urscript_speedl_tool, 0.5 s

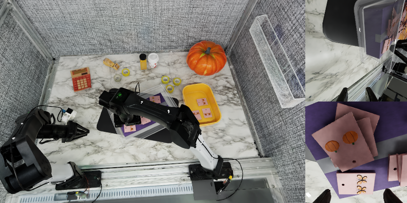R -110 792 308, 1 100 2, 99 -1 15, 65. L -309 788 261, 75 64 17, 62 -77 16, 24. Camera 889, 0 88 48, 100 0 0

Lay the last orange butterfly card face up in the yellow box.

speedl(in_tool([-0.001, 0.001, 0.030, 0.00, 0.00, 0.00]), a=5) # right
rq_move(80) # right
speedl(in_tool([0.000, 0.000, 0.000, 0.00, 0.00, 0.00]), a=5) # left
rq_move(187) # left
